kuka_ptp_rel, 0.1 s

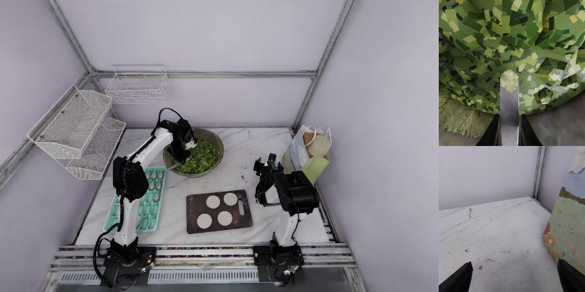R joints 6 105 24 68 25 4, 412 -328 83, 92 -33 -19, -33 -94 2, 93. L joints -24 127 121 -82 -1 17, 401 125 114, 4 -2 -100, -66 -75 -2, 19. Camera -131 -60 876, 64 -1 -77, -1 -100 0

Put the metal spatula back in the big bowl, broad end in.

L: PTP_REL {A1 0.04, A2 0.02, A3 -0.02, A4 0.08, A5 0.01, A6 0.29}
L: GRIP(15.0)
